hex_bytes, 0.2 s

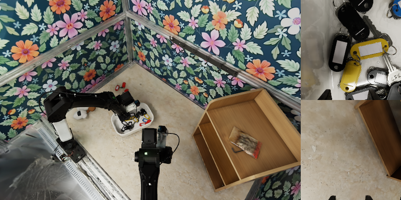R 80 796 242, 50 82 30, 86 -43 -27, 33. L -147 957 520, 19 97 17, 50 5 -87, 37. Camera 1010, 0 83 56, 100 0 0

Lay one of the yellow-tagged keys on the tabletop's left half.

800800800800800800A288007FD849800800800986
